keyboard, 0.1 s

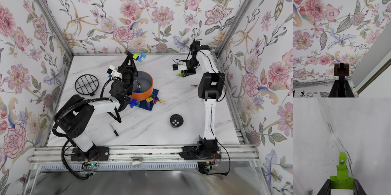R 256 841 672, -26 96 9, -13 -13 98, 31. L -81 565 555, 8 -40 91, -35 -87 -35, 8. Camera 903, 0 87 50, 100 0 0

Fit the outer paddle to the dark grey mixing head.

R> x31 L> x8
